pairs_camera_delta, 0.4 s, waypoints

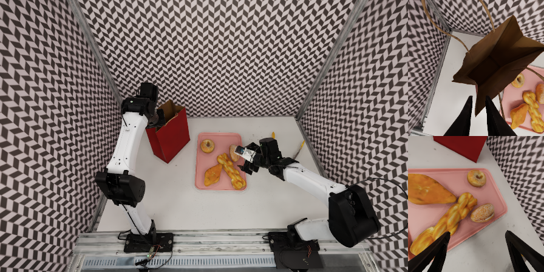R 193 104 880, -48 -2 88, 41 -89 20, 94. L -217 -60 801, -11 12 99, 97 -18 13, 20. Camera 879, -1 -63 -78

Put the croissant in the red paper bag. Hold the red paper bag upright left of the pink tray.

R: position x=-46 y=+22 z=-5 rotation rx=-9.2 ry=+1.4 rz=-22.3 | L: position x=-2 y=+0 z=-8 rotation rx=-0.3 ry=+0.4 rz=+0.4 grip=-2
